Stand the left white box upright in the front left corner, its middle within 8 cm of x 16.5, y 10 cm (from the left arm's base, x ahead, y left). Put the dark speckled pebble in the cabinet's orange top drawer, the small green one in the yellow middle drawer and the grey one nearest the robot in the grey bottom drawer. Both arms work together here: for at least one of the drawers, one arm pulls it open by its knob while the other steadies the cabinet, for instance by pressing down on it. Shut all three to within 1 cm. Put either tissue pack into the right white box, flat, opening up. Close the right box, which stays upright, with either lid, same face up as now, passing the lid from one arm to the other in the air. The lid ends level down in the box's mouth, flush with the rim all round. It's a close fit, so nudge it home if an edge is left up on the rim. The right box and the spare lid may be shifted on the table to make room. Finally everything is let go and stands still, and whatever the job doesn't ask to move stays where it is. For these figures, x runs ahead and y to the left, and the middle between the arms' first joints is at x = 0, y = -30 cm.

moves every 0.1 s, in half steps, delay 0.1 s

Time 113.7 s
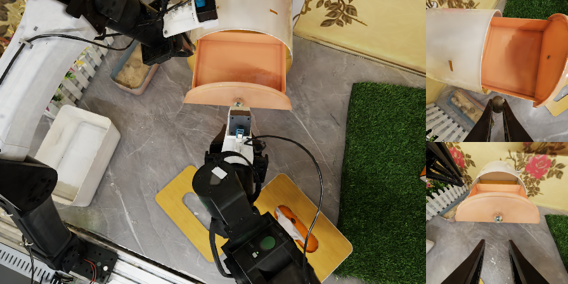C573 R517631299507543590600499492040 L494624336554582516511512401015

R502514499 L543472463510528487500
R502514499 L537474474505520491500
R500514500 L530480484500514494500
R500512500 L528484489497510497500
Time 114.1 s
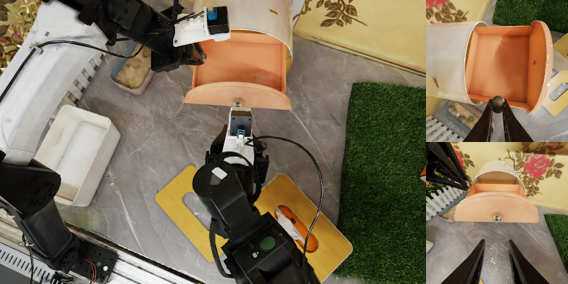C573 R517632299508543590600499492040 L499624332556582512502512401015

R499508503 L527496493494510500500
R499506503 L525506492490508502500
R499506503 L522508491490508502500
R499506503 L520504490492506501500
